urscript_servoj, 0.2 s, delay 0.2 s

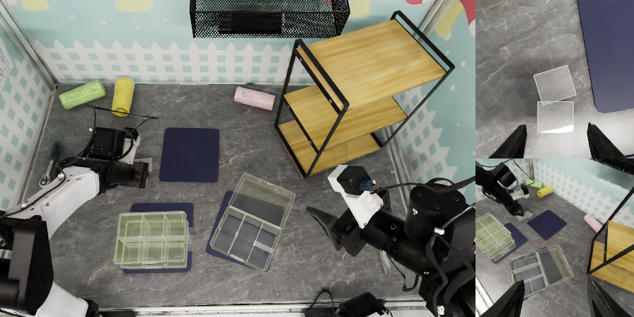R joints 19 46 73 -60 -17 -17, 190 -183 351, 66 55 -51, 68 -72 10, 64. L joints -9 98 59 -24 3 3, 385 246 54, 43 -9 -90, -19 -98 1, 63. Camera -5 -3 863, 47 -5 -88, -2 -100 4
servoj([0.3367, 0.7984, 1.2807, -1.0450, -0.3023, -0.3039]) # right
rq_move(80) # right
servoj([-0.1500, 1.7132, 1.0233, -0.4180, 0.0457, 0.0460]) # left
rq_move(83) # left

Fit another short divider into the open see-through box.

rq_move(78) # right
servoj([-0.1370, 1.7495, 0.9094, -0.2387, 0.0572, 0.0551]) # left
rq_move(79) # left
